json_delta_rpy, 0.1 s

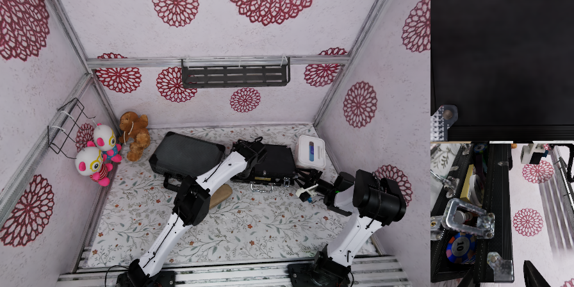R 372 -323 85, 68 73 -12, 19 -2 98, 46. L 366 -68 68, 19 -2 -98, -17 -98 -1, 25. Camera -95 71 868, 65 -3 -76, -5 -100 0

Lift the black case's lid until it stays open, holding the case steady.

{"right": {"grip": 0.50}, "left": {"position": {"x": 1.1, "y": 1.1, "z": 0.4}, "rotation": {"roll": 0.3, "pitch": -0.4, "yaw": 0.0}, "grip": 0.38}}
